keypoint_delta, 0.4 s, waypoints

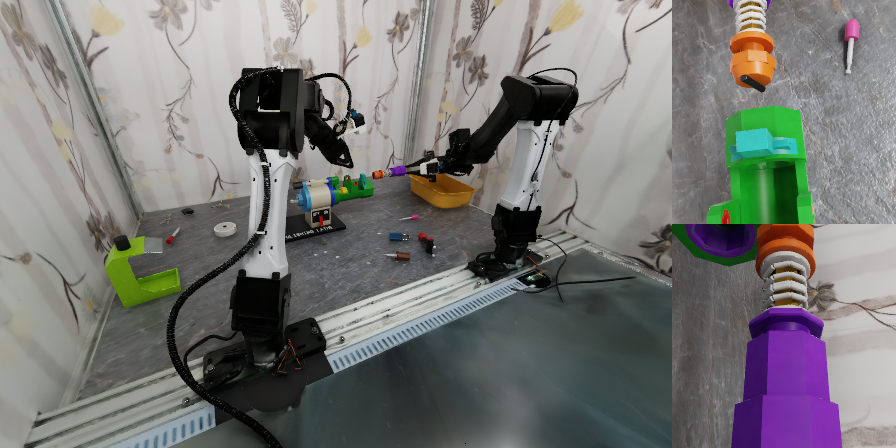R 244 284 903, -96 21 20, -15 -95 29, 16. L 35 228 793, 62 72 32, 32 14 -94, 34. Camera 430, 0 48 88, 100 0 0

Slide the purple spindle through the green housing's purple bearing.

R503505496494483495499513486 L508507519494505500489515490
